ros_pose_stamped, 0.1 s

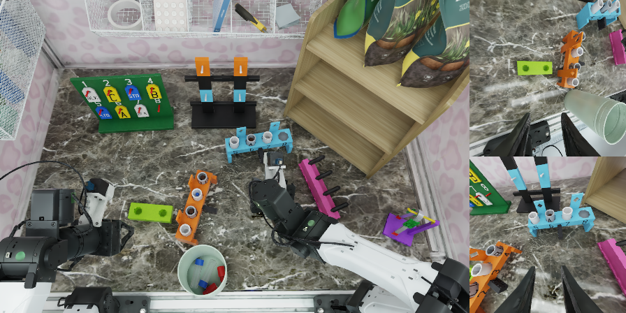R 297 -75 121, 75 22 -63, 14 -97 -17, 38. L 163 246 170, 32 -34 -88, -12 -94 32, 42. Camera 21 -1 896, 40 -1 -91, 0 -100 1
right_pose: {position: {x: 0.2970, y: -0.0754, z: 0.1207}, orientation: {x: -0.901, y: -0.028, z: -0.418, w: 0.110}}
right_gripper: {position: 0.0376}
left_pose: {position: {x: 0.1631, y: 0.2457, z: 0.1704}, orientation: {x: 0.970, y: -0.034, z: 0.172, w: 0.170}}
left_gripper: {position: 0.0417}

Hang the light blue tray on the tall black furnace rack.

right_pose: {position: {x: 0.3462, y: -0.0773, z: 0.0995}, orientation: {x: -0.875, y: -0.070, z: -0.473, w: 0.074}}
right_gripper: {position: 0.0366}
left_pose: {position: {x: 0.1631, y: 0.2457, z: 0.1705}, orientation: {x: 0.970, y: -0.034, z: 0.172, w: 0.170}}
left_gripper: {position: 0.0416}
